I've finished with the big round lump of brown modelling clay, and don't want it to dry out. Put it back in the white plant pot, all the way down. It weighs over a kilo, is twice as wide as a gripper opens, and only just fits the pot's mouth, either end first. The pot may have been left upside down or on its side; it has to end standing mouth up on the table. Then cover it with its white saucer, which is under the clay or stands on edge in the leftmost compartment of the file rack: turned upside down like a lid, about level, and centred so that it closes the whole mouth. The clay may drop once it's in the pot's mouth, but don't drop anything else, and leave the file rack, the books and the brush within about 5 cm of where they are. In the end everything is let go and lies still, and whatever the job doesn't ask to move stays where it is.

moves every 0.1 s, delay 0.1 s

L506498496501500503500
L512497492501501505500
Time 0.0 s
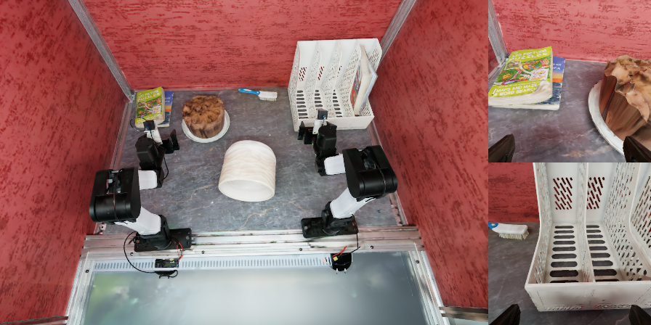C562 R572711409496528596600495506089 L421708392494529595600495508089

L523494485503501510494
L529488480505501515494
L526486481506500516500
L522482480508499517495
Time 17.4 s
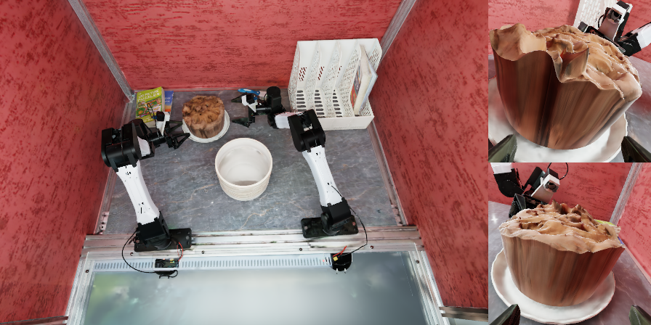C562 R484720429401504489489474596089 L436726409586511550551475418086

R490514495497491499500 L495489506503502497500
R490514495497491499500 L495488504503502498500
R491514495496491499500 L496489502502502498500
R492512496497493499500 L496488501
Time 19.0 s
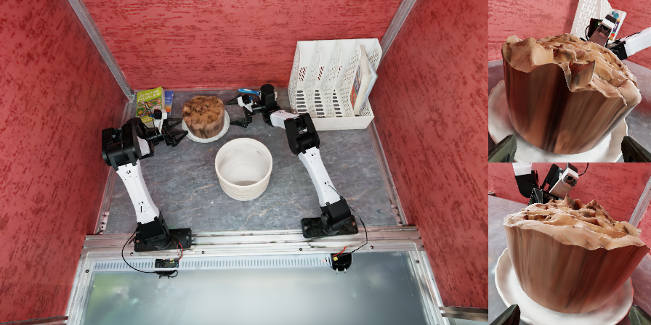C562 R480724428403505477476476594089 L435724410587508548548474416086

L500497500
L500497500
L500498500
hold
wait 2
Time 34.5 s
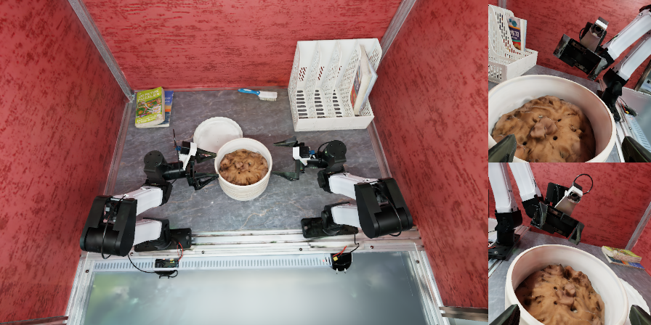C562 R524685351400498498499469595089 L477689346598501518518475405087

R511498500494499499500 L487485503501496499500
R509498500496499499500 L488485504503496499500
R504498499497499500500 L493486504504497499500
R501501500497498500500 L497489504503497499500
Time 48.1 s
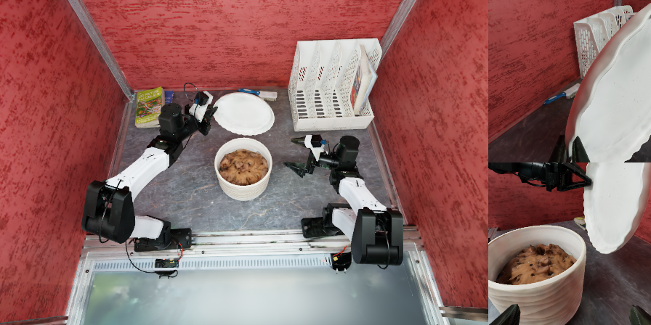C562 R538690362404508528528497596089 L478671392561519577574522436003

L522474483528508511498
L523474481528509511498
L522475480527509511498
L521477479527509511498
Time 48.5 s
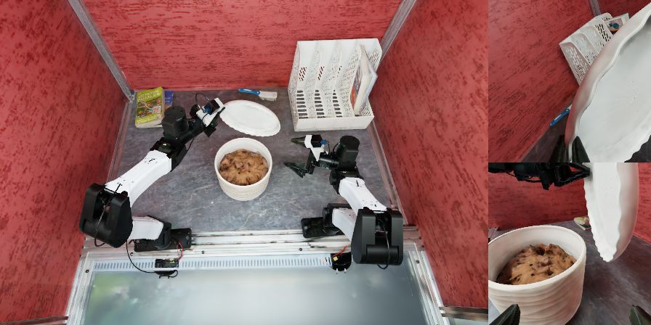C562 R538690362404508528528497596089 L485666387567511573562546436003

L520479478526509511498
L521481477526509511498
L520482476526510511498
L519483475526510511498
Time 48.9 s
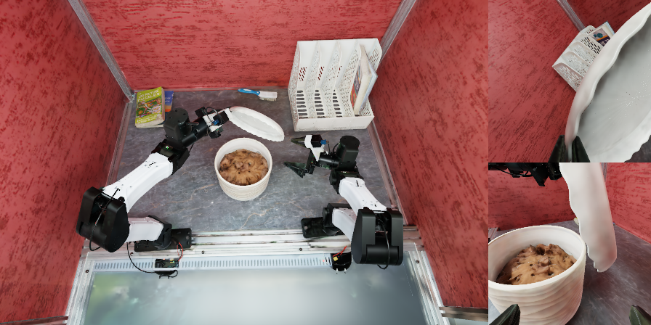C562 R538690362404508528528497596089 L491661381575505566547567442003

L517483475526510511498
L516484474526510511498
L516485474525510511498
L515487474524510511498
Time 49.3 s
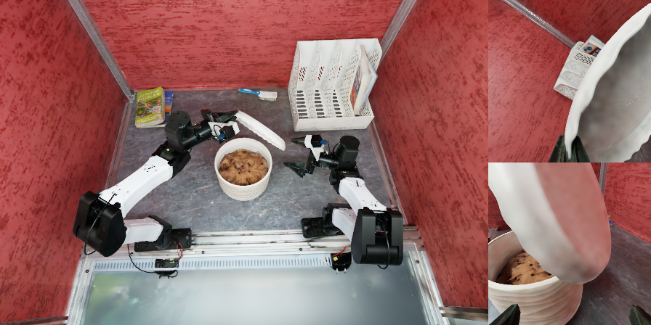C562 R538690362404508528528497596089 L496657373582501557530584455003

L514489474523510511498
L514488474524510511498
L513487474524510510498
L511486476522509509498
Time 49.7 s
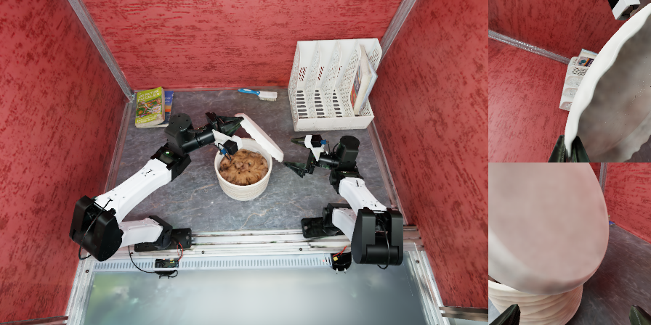C562 R538690362404508528528497596089 L501656365588501547514595472003

L508487481518507507498
L507489485515506505498
L506491487513505504498
L506492489511504503498
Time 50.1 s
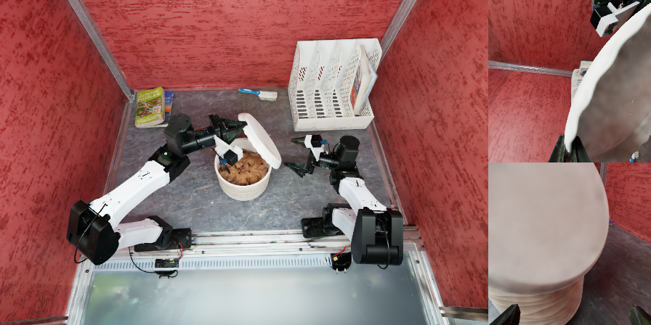C562 R538690362404508528528497596089 L503654359592502539503599488003

L506491489510504503498
L505490491509503502498
L505489491509503501498
L505491491508503501498
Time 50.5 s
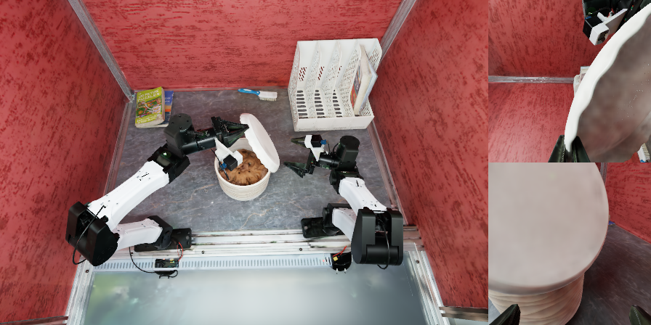C562 R538690362404508528528497596089 L504653357594503535498600496003

L505492493506502501498
L504491495504501500498
L503492498503500499498
L502492499
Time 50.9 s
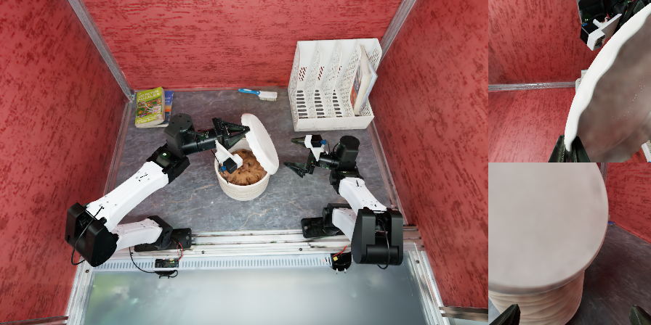C562 R538690362404508528528497596089 L504653355595504532495600501003

L502493499
L502493500
L502493500
L501493501
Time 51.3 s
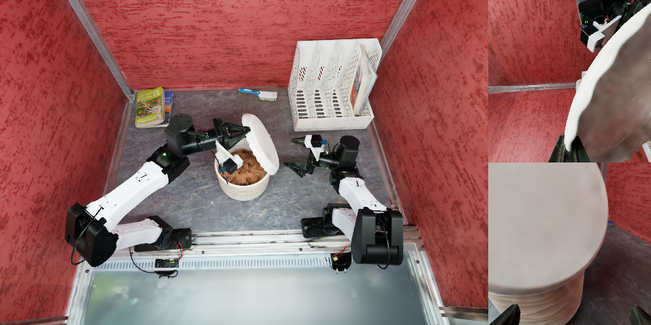C562 R538690362404508528528497596089 L505653354595504531495600502003

L500495502
L500496502
L500497502
L500497501
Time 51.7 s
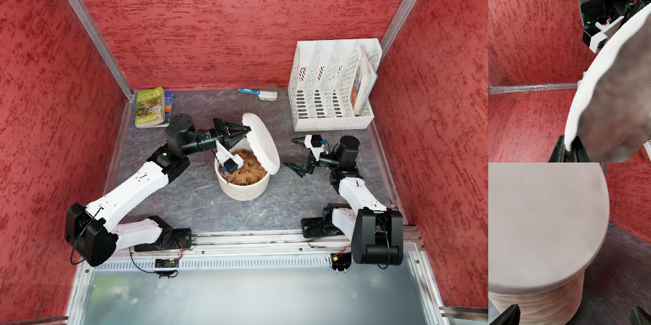C562 R538690362404508528528497596089 L505652354595503532496600502003

L500498501
hold
hold
hold
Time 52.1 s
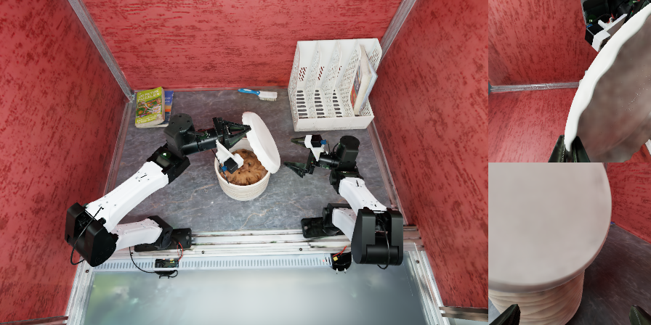C562 R538690362404508528528497596089 L505651354595502532497600503003

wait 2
L500506500
L500510500
L500520500499501500498
L501530501
